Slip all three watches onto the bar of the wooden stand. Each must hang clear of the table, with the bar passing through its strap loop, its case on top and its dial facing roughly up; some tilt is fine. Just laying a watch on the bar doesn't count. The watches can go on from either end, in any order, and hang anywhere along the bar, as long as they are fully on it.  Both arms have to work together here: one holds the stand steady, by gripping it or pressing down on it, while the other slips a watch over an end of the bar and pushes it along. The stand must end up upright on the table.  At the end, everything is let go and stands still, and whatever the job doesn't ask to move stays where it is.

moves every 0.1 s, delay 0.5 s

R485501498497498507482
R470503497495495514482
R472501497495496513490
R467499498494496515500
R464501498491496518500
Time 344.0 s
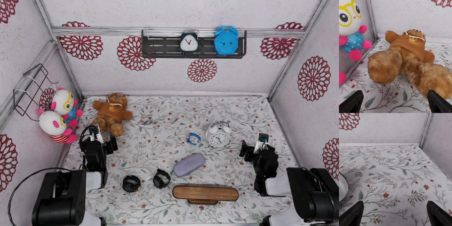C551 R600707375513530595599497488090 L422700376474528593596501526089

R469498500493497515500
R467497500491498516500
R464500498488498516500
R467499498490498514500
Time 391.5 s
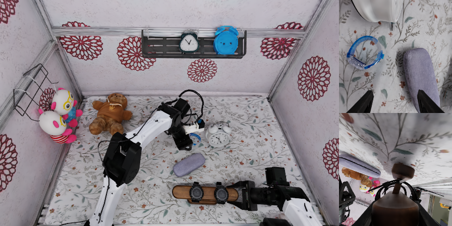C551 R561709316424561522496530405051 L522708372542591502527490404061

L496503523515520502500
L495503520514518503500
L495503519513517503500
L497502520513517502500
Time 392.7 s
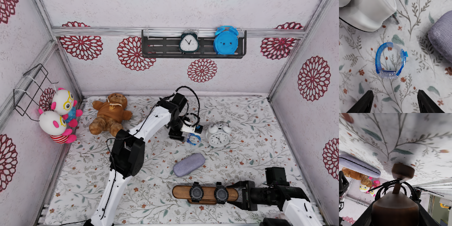C551 R561709316424561522496530405051 L521712387542590510470524407061

L497499509505503501500
L497499509504501501500
L497499509504501500500
L497499508503500500500
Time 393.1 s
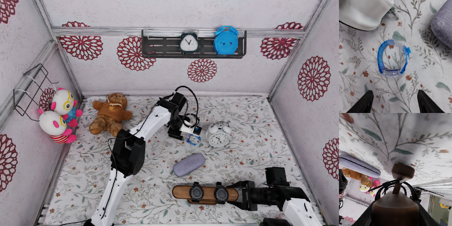C551 R561709316424561522496530405051 L521713390542590511462529412061

L498500506
L500501503
L502500501
hold
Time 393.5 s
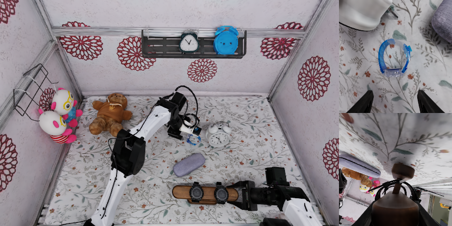C551 R561709316424561522496530405051 L521713390541590512459530414061

hold
hold
hold
L506508499500499500500
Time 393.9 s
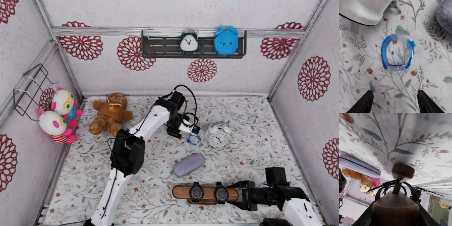C551 R561709316424561522496530405051 L520713392541590514459532415061

L509515499
L510521500500497500500
L508521497498497501500
L507521496497497501500
L506518497498497501500
L505515498498496500500
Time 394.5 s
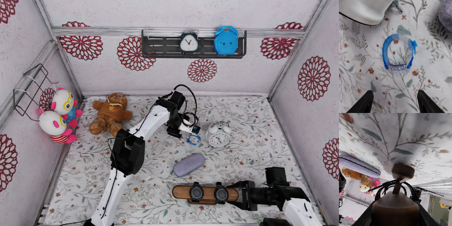C551 R561709316424561522496530405051 L520713393542590515459533415061

L504514497498497500500
L504515496498497500500
L503517496498497501500
L503517495498497501500
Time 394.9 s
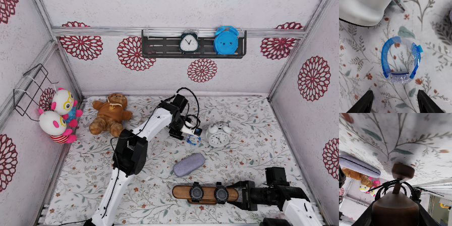C551 R561709316424561522496530405051 L523718394541590516460534415061

L503514496498498501500
L502511495497498501500
L501509496497498501500
L500506496
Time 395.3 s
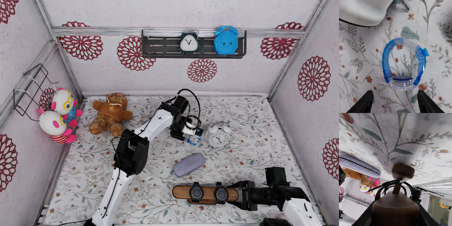C551 R561709316424561522496530405051 L524720394542589518462535414061

L501503496
L501501497
L501501497
L500501497
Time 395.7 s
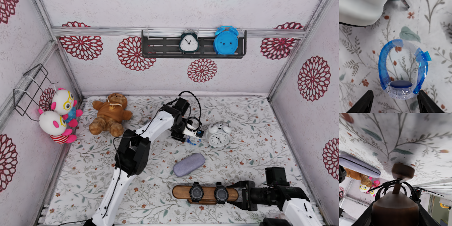C551 R561709316424561522496530405051 L524722394541590517462534414061

L499501498
L499501498
L499501499
hold
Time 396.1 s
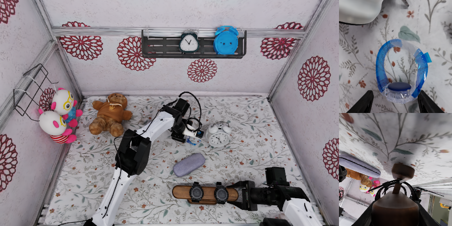C551 R561709316424561522496530405051 L525723394541590517463533413061

L497501500
L495500502
L495500502
L496500501
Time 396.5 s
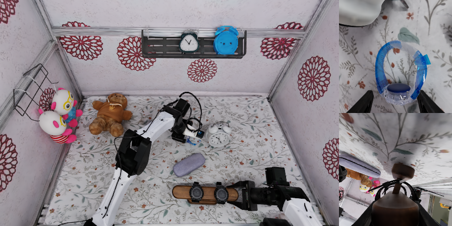C551 R561709316424561522496530405051 L525723393540590517464532413061

L498500500501501500495
L497500501501501500495
L497500500501501500491
L498499501501501500491
L499498502501501499491
L499495503502501499491
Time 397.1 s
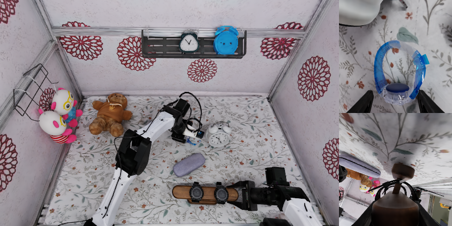C551 R561709316424561522496530405051 L525724393540590516464532412060

L499495503502500499491
L499496502501500499491
L500495502501500499491
L500494502501500499491
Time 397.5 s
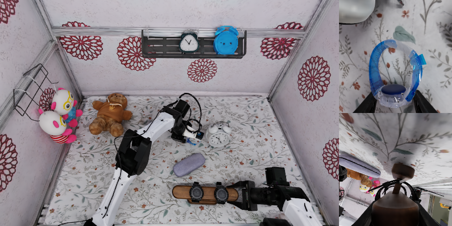C551 R561709316424561522496530405051 L524725392540591515463531412048

L500494501501500499491
L501494501501500499495
L501494501500500499495
L500495500500500499495
